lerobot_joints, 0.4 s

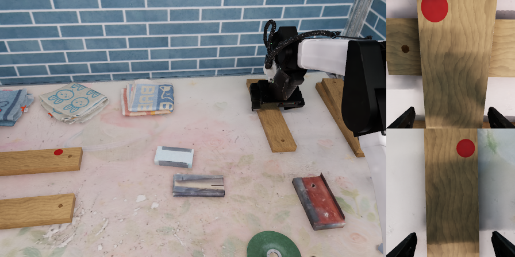R joints 7 141 116 -40 2 3, 573 -241 27, 43 3 -90, 7 -100 0, 87. L joints 28 101 60 -38 4 21, 305 452 38, 20 3 -98, 11 -99 -1, 83. Camera -124 1 561, 75 -4 -66, -3 -100 3
{"right_j1.pos": 6.7, "right_j2.pos": 140.7, "right_j3.pos": 116.2, "right_j4.pos": -39.9, "right_j5.pos": 1.7, "right_j6.pos": 2.5, "right_grip.pos": 93, "left_j1.pos": 27.7, "left_j2.pos": 100.7, "left_j3.pos": 59.9, "left_j4.pos": -38.5, "left_j5.pos": 3.9, "left_j6.pos": 21.1, "left_grip.pos": 89}

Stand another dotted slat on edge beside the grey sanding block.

{"right_j1.pos": 6.7, "right_j2.pos": 141.6, "right_j3.pos": 116.2, "right_j4.pos": -39.4, "right_j5.pos": 1.7, "right_j6.pos": 2.5, "right_grip.pos": 94, "left_j1.pos": 27.8, "left_j2.pos": 101.0, "left_j3.pos": 59.4, "left_j4.pos": -38.7, "left_j5.pos": 4.0, "left_j6.pos": 21.2, "left_grip.pos": 90}
